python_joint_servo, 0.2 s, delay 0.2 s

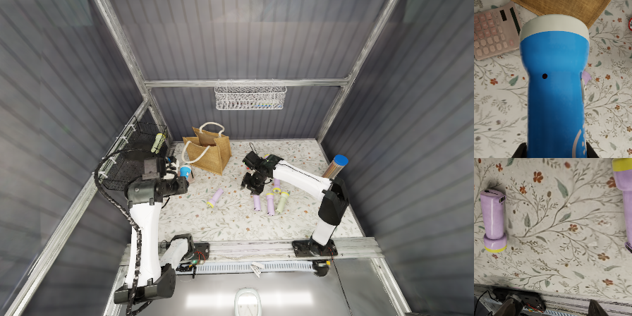R joints 46 103 90 -61 -16 68, 239 13 158, -2 39 -92, -34 -87 -36, 50. L joints 6 56 77 -79 12 -1, 209 297 282, 54 -14 -83, 2 -98 17, 37. Camera -133 62 875, 63 0 -77, -2 -100 -1
right.servo_j([0.796, 1.790, 1.577, -1.070, -0.274, 1.195])
right.gripper.move(0.050)
left.servo_j([0.112, 0.972, 1.350, -1.379, 0.202, -0.012])
left.gripper.move(0.037)

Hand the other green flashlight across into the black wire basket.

right.servo_j([0.627, 1.591, 1.266, -1.135, -0.083, 1.050])
right.gripper.move(0.048)
left.servo_j([0.483, 1.231, 1.790, -1.516, 0.112, 0.503])
left.gripper.move(0.017)
